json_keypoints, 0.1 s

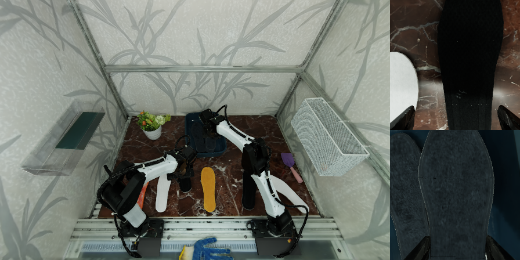R 497 -45 86, 44 -5 -90, -5 -100 4, 61. L 248 136 50, 20 4 -98, 15 -99 -1, 90. Camera -119 57 878, 64 0 -77, 0 -100 0
{"right": {"points": [444.5, -38.2, 193.6, 499.2, -4.2, 84.6, 495.5, -85.1, 87.6]}, "left": {"points": [224.4, 131.0, 167.1, 256.7, 81.1, 49.2, 239.7, 189.9, 50.0]}}

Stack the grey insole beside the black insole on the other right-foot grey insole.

{"right": {"points": [447.8, -36.0, 178.9, 504.5, -10.9, 71.3, 502.0, -75.4, 74.2]}, "left": {"points": [232.3, 124.0, 166.7, 266.0, 72.8, 49.5, 248.8, 182.7, 49.3]}}
